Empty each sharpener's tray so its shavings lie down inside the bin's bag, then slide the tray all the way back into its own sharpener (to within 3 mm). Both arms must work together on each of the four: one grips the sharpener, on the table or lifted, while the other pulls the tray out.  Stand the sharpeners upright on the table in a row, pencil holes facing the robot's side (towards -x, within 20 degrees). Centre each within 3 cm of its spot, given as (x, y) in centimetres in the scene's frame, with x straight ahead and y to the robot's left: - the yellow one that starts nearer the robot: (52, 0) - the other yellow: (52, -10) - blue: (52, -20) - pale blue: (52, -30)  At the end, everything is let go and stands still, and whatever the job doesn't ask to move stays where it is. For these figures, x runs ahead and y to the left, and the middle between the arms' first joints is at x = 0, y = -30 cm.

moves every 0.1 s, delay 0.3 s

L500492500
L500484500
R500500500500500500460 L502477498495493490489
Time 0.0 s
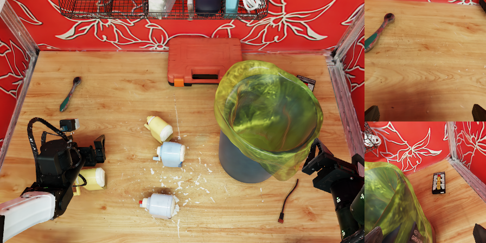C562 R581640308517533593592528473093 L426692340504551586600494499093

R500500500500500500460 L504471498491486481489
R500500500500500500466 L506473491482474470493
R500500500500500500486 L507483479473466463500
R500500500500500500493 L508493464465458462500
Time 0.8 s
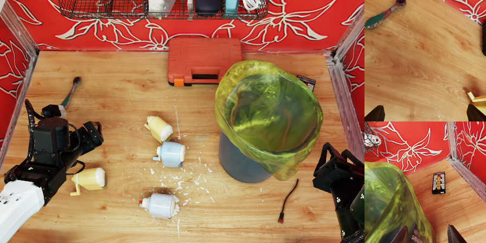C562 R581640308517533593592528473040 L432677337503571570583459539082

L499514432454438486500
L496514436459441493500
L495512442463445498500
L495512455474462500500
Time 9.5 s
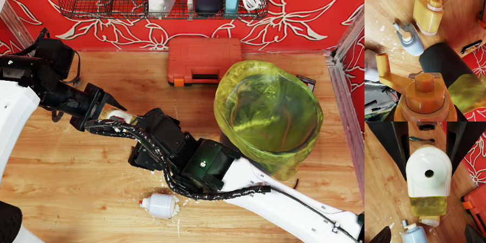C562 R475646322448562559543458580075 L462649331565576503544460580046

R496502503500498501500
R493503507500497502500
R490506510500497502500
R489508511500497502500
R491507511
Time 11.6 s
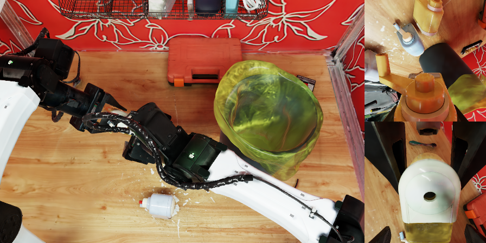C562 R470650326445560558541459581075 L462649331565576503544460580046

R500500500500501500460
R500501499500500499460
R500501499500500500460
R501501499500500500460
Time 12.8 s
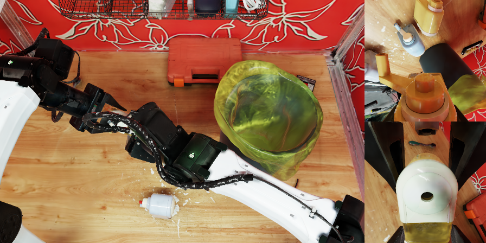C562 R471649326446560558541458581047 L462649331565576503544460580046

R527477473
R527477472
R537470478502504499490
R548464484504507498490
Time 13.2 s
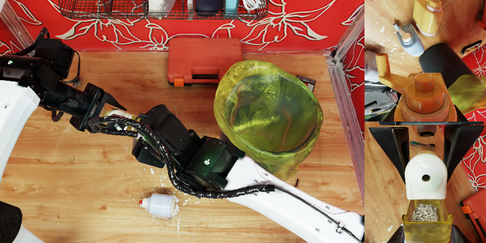C562 R477642320445560558540458581047 L462649331565576503544459580046

R564458493508512496490
R574453500512515495490
R584450508515517492490
R590449514517519489490
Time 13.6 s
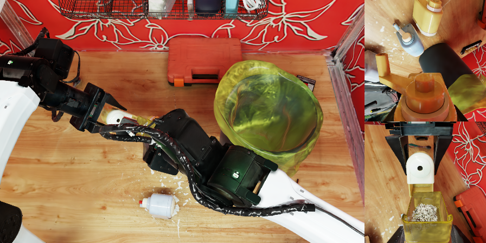C562 R486631315446557562543455579047 L462649331565576503544459580046

R593457517517521482490
R593466517516521476490
R591481517512520467490
R589490517508518461490
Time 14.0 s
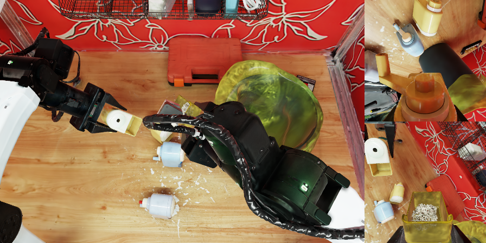C562 R511615319462548579553441561047 L462649331565576503544459580046

R582500515502514453490
R576505512498510448490
R562511509492501442490
R551516508487495439490
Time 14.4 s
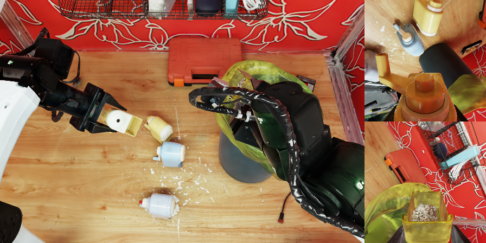C562 R536609326494547588541421545047 L462649331565576503544460580046

R533512503486483436490
R521506498485474435490
R512500495486472441490
R510500494487474447490
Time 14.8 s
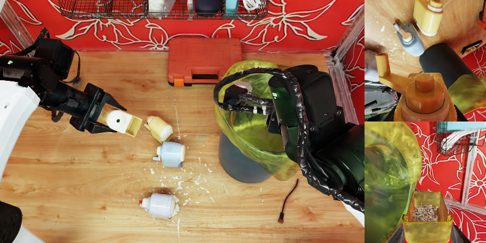C562 R552613330519551584494415553047 L462649331565576503544460580046

R510499495491483463490
R509500495495491477490
R508499495497496487490
R508500495498499492490
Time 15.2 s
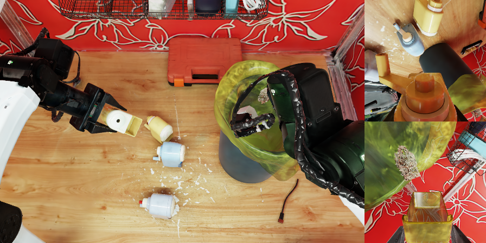C562 R553613330521551583442437553047 L462649331565576503544460580046

R508500496499501494490
R508499496499501495490
R507500496500501497490
R506500496
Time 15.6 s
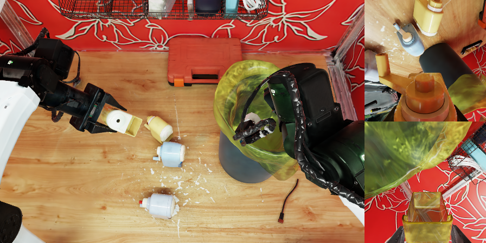C562 R553613330521551583435444551047 L462649331565576503544460580046

R505499497
R503500497
R501502499
R500504500
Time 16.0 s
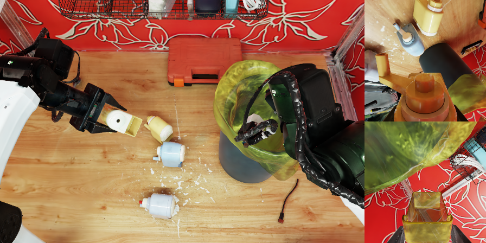C562 R554612329523550583434445551047 L462649331565576503544460580046

R499504500
R499503500
hold
hold
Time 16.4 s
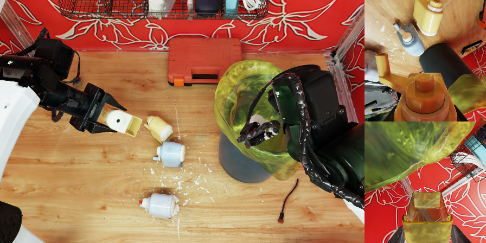C562 R555613329524550583434446552047 L462649331565576503544460580046

hold
R488496496504500509490
R476491492508500518490
R459488487512499532490
R447486484514499544490
R436492483511500553490
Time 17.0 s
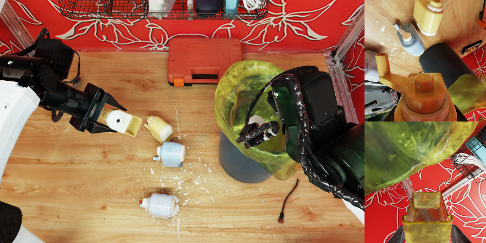C562 R553613328521550584436442551047 L462649331565576503544460580046

R427496483508501560490
R419507483500502563490
R415515483494502565490
R414525484488504563490
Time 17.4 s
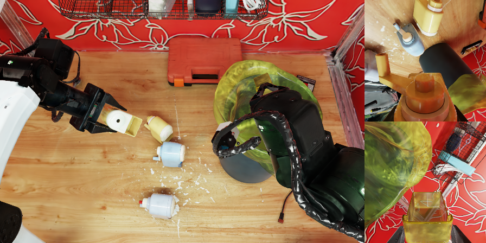C562 R535612321499544590463417541047 L462649331565576503544460580046

R411534485483505560490
R414540487480506553490
R419542488479507549490
R430538493481507542490
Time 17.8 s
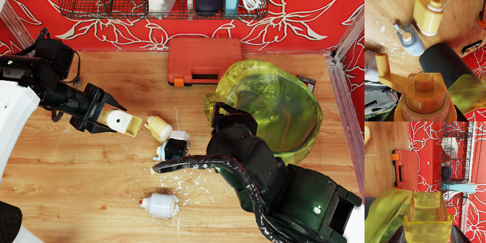C562 R511621315476545586510413548047 L462649331565576503544460580046

R438534496482506537490
R453522505488504527490
R465512510493502520490
R476504510496501514490
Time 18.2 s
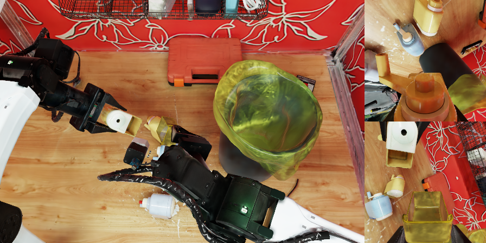C562 R490637313466550580541432560047 L462649331565576503544460580046

R482501509498500510490
R486500507499500507490
R488500504499499506490
R489500502499499505490
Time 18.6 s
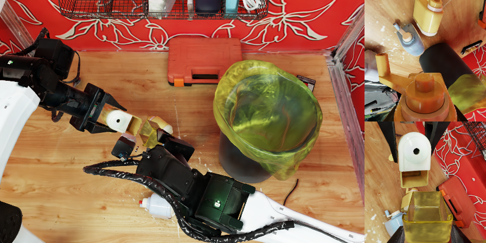C562 R484641315462549578551440562047 L462649331565576503544460580046

R490500502499499505490
R491500502499499504490
R491501502498499504490
R492501502498499503490
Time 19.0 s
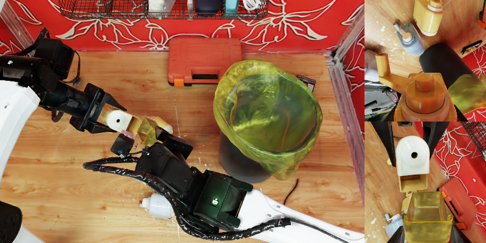C562 R483640315461548578552441562047 L462649331565576503544460580046

R494500501
R496497500
R498494500
R499494500
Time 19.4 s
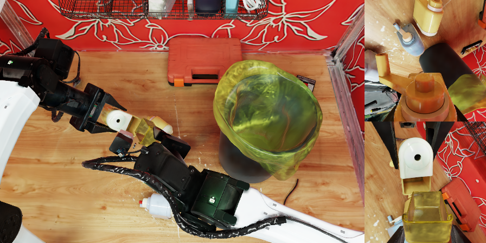C562 R481642316460549577552443564047 L462649331565576503544460580046

R499494500
R500495500
R500497500
hold
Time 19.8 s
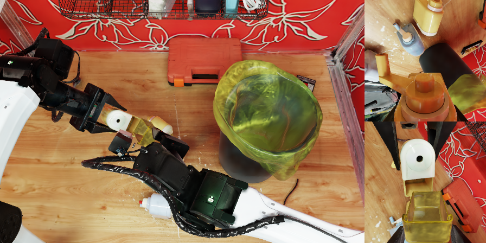C562 R481642316459549577553444564047 L462649331565576503544460580046

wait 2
R499502503500500501490
R497505506
R495507508
R494510509
R493510507
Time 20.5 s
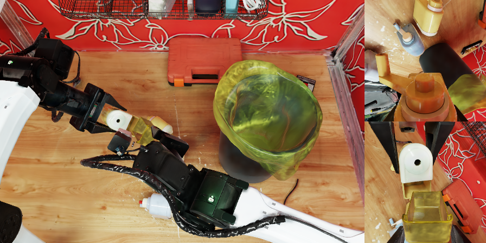C562 R481641316458548577554444564047 L462649331565576503544460580046

R493508506
R491501504
R490495503
R488491502
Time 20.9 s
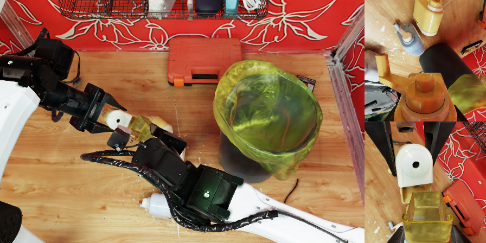C562 R479643319459548577554445564047 L462649331565576503544460580046

R489494500
R491496500
R492496500
R493498498
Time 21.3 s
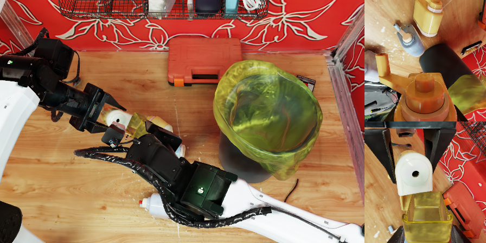C562 R477641320459549577554445564047 L461649331565576503543460581046

R493499497
R492504493
R492509489
R490511486
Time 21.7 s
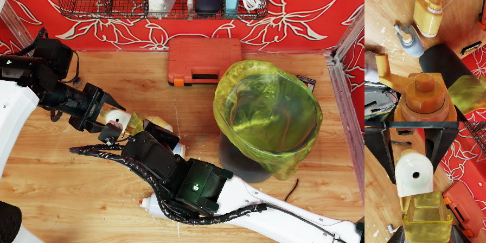C562 R476641320460550577553444564047 L461649331565576503543460581046

R489514483
R492511486 L501500500502502500490
R495509490 L501499501503503500490
R496508493 L502498502506506500490
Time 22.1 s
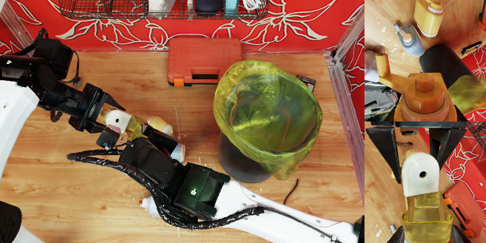C562 R475643318459549577553444564047 L461649331565576503543460581046

R496507494 L503497502509508499490
R496507495 L504496502511510499490
R496507495 L504496503512511499490
R496506497 L504495503513512499490
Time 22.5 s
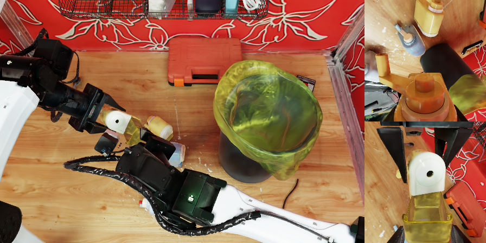C562 R474644317460548578554444563047 L461649331565576503546458579046

R496506498 L505494503515513499490
R496507503 L504495503513511500490
R496508508 L504495503511509500490
R495507507 L503495502508506500490
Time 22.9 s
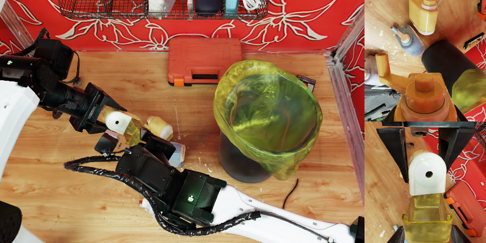C562 R474644317460548578554444563047 L462649331566575503552452570046

R495506504 L503495501506504500490
R495505501 L502496501505503500490
R496503500 L501496502504502500490
R496503500 L501496502504501499490
